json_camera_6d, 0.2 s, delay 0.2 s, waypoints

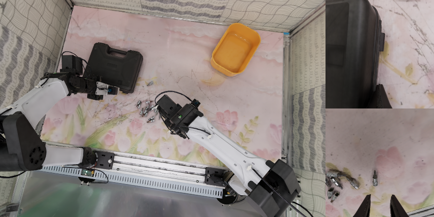R 63 73 676, 1 18 98, 78 62 -12, 27. L -249 -90 734, 46 -1 89, -16 98 10, 2. Camera 738, 0 -17 -99
{"right": {"position": [0.063, 0.073, 0.676], "rotation": [0.629, -0.766, 0.133, 0.777, 0.618, -0.116], "gripper": 0.027}, "left": {"position": [-0.249, -0.090, 0.734], "rotation": [0.872, 0.183, -0.453, -0.157, 0.983, 0.096], "gripper": 0.002}}

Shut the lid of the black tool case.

{"right": {"position": [0.063, 0.074, 0.676], "rotation": [0.628, -0.767, 0.132, 0.778, 0.618, -0.114], "gripper": 0.027}, "left": {"position": [-0.246, -0.151, 0.740], "rotation": [0.878, 0.220, -0.424, -0.157, 0.971, 0.178], "gripper": 0.002}}
